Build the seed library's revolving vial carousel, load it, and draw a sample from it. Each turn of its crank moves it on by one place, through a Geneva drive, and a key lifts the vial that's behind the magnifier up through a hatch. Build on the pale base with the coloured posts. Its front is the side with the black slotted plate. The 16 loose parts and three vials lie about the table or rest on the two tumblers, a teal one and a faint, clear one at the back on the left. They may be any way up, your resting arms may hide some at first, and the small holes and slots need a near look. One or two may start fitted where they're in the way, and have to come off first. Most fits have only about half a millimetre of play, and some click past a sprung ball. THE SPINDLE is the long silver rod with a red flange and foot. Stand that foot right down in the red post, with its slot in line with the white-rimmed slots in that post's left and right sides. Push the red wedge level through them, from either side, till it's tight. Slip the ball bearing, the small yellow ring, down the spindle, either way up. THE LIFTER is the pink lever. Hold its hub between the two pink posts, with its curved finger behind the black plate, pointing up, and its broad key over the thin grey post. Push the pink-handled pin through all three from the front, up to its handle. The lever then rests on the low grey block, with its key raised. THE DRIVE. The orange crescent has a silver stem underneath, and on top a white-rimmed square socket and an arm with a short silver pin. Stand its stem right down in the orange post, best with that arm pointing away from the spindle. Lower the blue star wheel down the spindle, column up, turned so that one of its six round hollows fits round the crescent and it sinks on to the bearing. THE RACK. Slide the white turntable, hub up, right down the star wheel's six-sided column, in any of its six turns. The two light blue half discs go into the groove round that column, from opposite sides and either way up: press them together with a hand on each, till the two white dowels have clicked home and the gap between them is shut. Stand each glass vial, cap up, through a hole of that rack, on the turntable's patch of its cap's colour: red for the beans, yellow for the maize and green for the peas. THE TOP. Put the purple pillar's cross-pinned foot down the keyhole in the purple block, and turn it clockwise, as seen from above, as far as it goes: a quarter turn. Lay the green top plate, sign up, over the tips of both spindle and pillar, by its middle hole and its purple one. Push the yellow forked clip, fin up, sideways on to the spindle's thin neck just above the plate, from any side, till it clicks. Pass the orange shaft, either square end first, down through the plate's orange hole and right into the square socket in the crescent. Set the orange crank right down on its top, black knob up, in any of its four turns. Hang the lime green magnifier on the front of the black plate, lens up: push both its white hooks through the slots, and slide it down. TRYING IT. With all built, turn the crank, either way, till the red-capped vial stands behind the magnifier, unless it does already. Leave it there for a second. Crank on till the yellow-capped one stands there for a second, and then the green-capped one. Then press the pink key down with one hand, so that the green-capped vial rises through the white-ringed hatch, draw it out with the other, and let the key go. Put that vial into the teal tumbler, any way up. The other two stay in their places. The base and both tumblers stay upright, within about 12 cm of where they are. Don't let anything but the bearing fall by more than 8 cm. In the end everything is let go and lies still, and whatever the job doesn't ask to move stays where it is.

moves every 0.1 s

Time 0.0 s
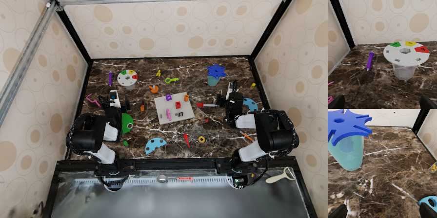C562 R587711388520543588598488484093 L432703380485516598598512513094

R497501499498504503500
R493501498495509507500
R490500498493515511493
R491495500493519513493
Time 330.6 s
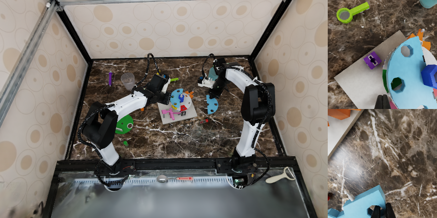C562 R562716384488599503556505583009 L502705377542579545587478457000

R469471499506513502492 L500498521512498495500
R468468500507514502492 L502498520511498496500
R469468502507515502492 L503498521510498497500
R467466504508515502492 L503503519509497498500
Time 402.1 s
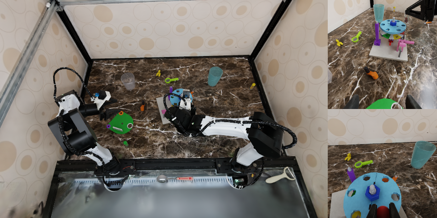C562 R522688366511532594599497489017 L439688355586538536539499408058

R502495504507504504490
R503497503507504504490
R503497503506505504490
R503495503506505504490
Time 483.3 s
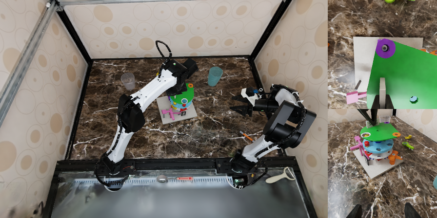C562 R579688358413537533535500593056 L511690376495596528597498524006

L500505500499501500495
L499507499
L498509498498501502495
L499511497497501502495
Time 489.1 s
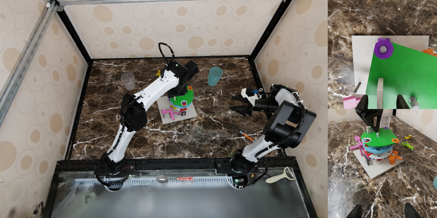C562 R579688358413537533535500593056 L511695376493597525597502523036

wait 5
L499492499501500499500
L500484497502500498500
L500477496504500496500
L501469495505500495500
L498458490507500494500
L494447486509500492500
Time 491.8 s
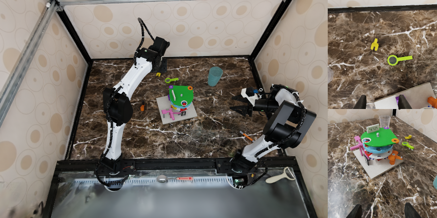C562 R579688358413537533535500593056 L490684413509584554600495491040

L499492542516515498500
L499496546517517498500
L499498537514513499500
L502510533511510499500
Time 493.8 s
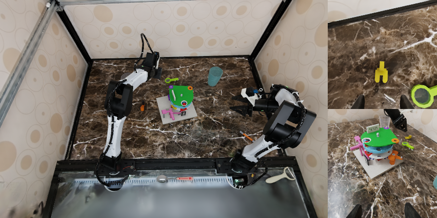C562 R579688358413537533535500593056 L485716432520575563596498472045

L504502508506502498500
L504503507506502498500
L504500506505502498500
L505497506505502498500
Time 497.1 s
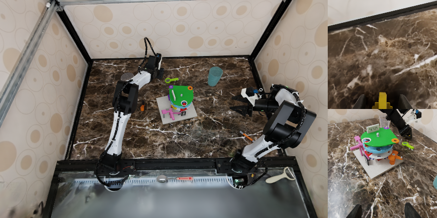C562 R579688358413537533535500593056 L489729444523571567595498469042

L501496502
L500497502
hold
L499503499
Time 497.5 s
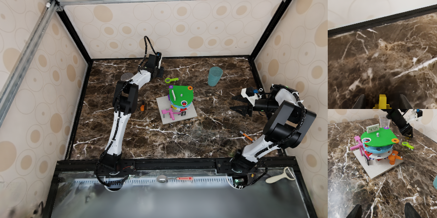C562 R579688358413537533535500593056 L489727444523570567595498469042

L500503499
hold
hold
L500498501
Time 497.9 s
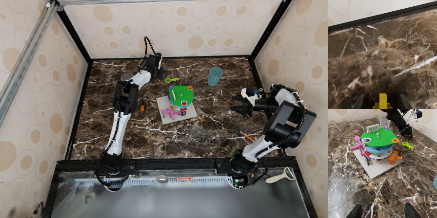C562 R579688358413537533535500593056 L489728444523571566595498469042

L500498501
L500498501
L501498501
L501498501
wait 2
L500499500501500500460
L500499500501500500460
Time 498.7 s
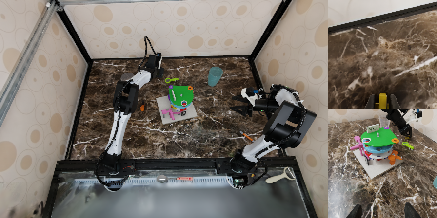C562 R579688358413537533535500593056 L489728444523571566595498469013

L500499500501500500483
L500499500500500500493
L500499500500500500493
L500500500500500500493
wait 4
L501487500
L500474499
L500455497501500500493
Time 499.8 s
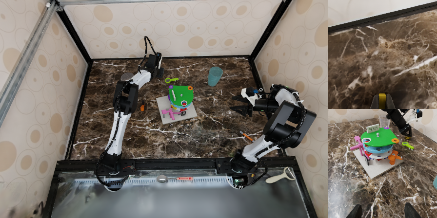C562 R579688358413537533535500593056 L489727444523572566595498469008

L500437495
L501418492504500499493
L502423495505500498493
L502417493506500498493
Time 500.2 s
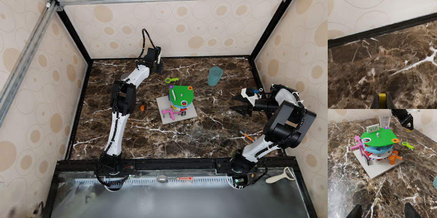C562 R579688358413537533535500593056 L488713443523571567595498469008

L503419487504500498493
L505420478502500499493
L514423465
L523426453
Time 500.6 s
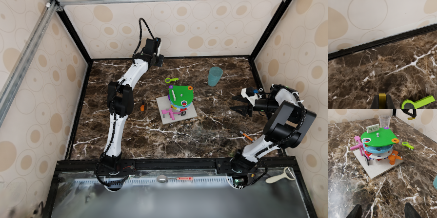C562 R579688358413537533535500593056 L490694439524568569595498468008

L527445448
L526467448499497500493
L520487452497496500493
L509496469497495501493
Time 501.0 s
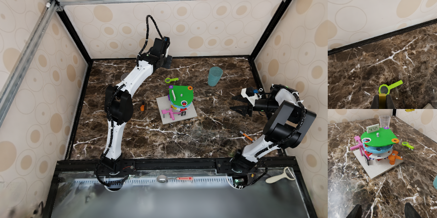C562 R579688358413537533535500593056 L501684424527568568594498465008

L508496470498494500493
L511491468499494500493
L515488461500495499493
L513482469502496499493
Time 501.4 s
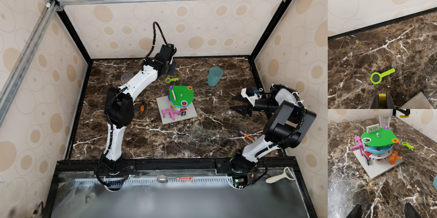C562 R579688358413537533535500593056 L507687414524572565594499466008

L514482469502496498493
L513484469502495498493
L514488464501494499493
L511488472502495499493
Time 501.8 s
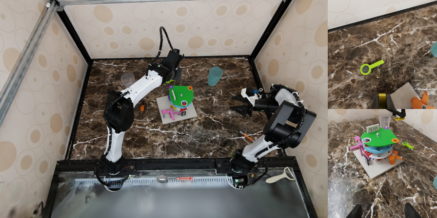C562 R579688358413537533535500593056 L513687405524572565594499467008

L513487470502495499493
L511488468501495499493
L513489463501494499493
L507489471501495499493
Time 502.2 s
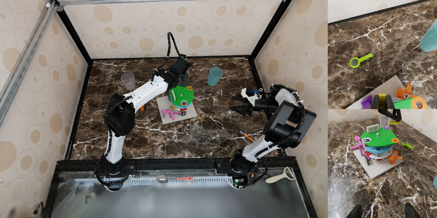C562 R579688358413537533535500593056 L521686396525572565594498466008

L507488470501495500493
L504489472500494500493
L501490474500494501493
L498498479500495501493
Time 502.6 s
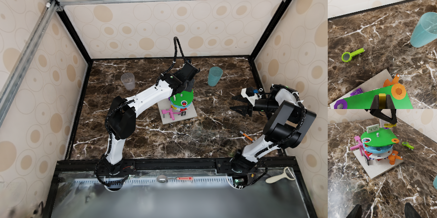C562 R579688358413537533535500593056 L526686389525572565594497467008

L493504487501495501493
L489508493501495501493
L491505497502495500493
L494497499503496498493
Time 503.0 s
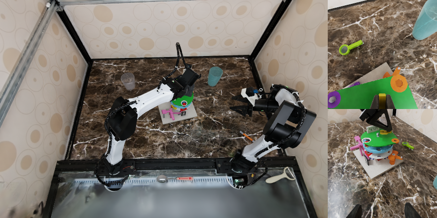C562 R579688358413537533535500593056 L526692386522574564595499468008

L495495500503496498493
L495496499503497498493
L494498499503497499493
L494500498502497499493
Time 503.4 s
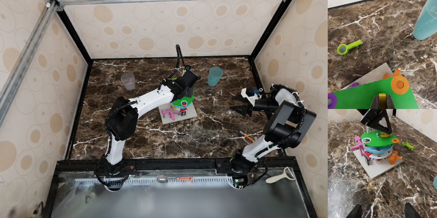C562 R579688358413537533535500593056 L526694386523573564595498468008

L494498499503497499493
L495494499503497499493
L495493499502497499493
L494491499502497499493
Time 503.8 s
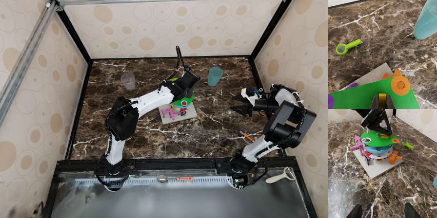C562 R579688358413537533535500593056 L526695386523573565595498468008

L494491498502497500493
L494491498502497500493
L494491498502497500493
L494492498502497500493
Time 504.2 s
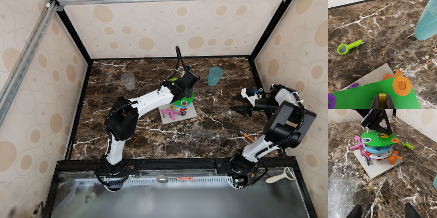C562 R579688358413537533535500593056 L525695386522572566595498469008

L495493498
L496496499
hold
L499503499
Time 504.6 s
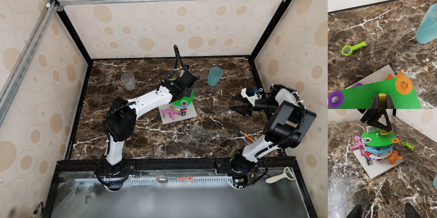C562 R579688358413537533535500593056 L524692386521571567596498472008

L500503499
L501502499
L500502499
L500502499
L500502499
L500502499
L501502499
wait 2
L501504499
L501506499
L500507498
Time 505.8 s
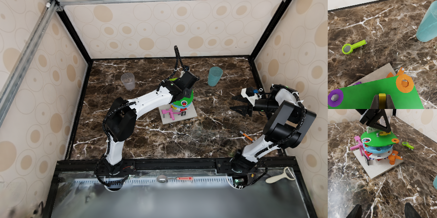C562 R579688358413537533535500593056 L523694386521572567596499471008

L500507498501500501493
L501503499
L502499501
L502498502
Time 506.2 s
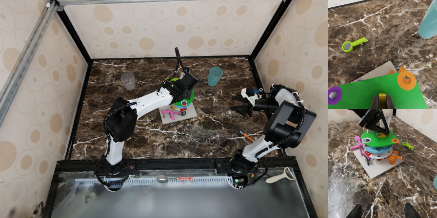C562 R579688358413537533535500593056 L523695385520572566596500471008

L502499502
L502499502
L502499502
L501498501
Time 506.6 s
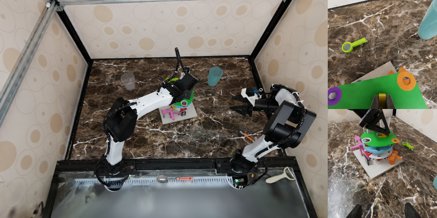C562 R579688358413537533535500593056 L523695385520572567596500471008

L501499501
hold
hold
hold
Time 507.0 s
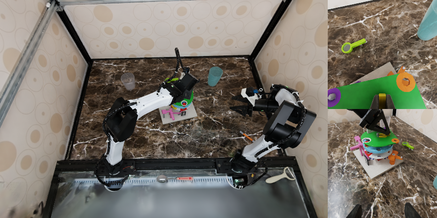C562 R579688358413537533535500593056 L524695385520571567596500471008

L499500499
L499500498
L499500497
L498501496499501501493
L498501494
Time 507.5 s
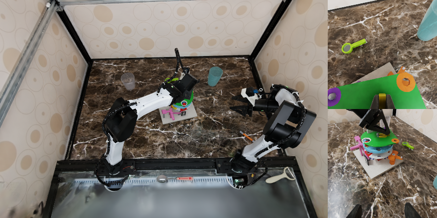C562 R579688358413537533535500593056 L524695385520571568596500472008

L497501492
L497502490498501501493
L497502490498501501493
L498502491498501501493
